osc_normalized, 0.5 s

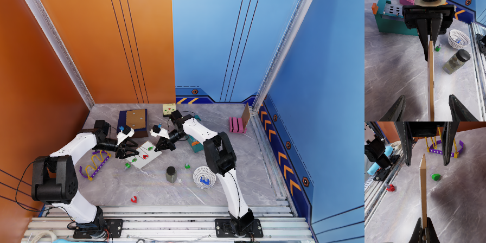R 332 70 122, -37 81 -46, 92 27 -27, 5. L 316 170 149, 11 -86 -49, -93 -27 26, 57. Camera -134 -58 879, 65 0 -76, 0 -100 0

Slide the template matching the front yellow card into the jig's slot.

[0.000, 0.000, 0.000, 0.000, 0.000, 0.000, 1.00, -0.008, -0.019, -0.014, 0.007, 0.012, -0.015, -0.22]
